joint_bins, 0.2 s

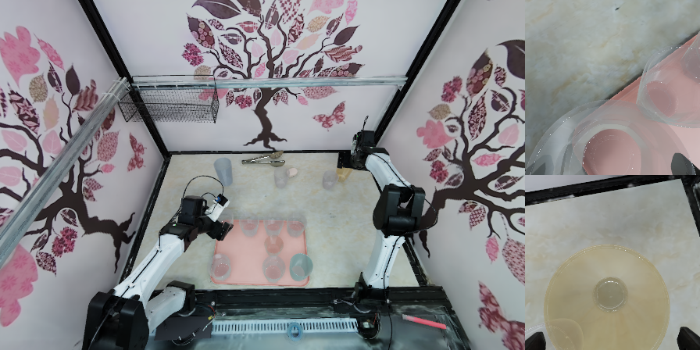R joints -6 119 102 -39 2 2, 533 -370 146, 56 -10 -82, -17 -99 0, 89. L joints -13 62 36 -25 20 21, 270 193 123, 51 -45 -73, -64 -77 2, 82. Camera -115 40 887, 62 -1 -78, -2 -100 -1

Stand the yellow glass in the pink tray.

128 140 134 134 129 129 255 129 138 112 154 129 128 220
